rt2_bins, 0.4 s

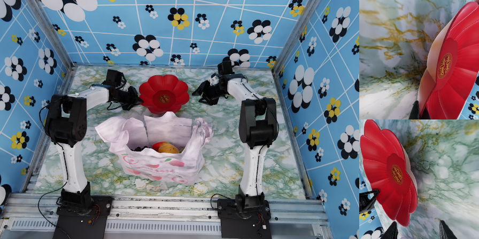R 476 -133 91, 22 65 -72, -24 -68 -69, 45. L 475 137 48, 33 -60 -73, 36 -64 68, 3. Camera -137 -49 900, 52 0 -86, 2 -100 1

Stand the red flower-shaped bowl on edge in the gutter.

0 128 128 128 127 128 127 129 128 128 128 128 128 128 255
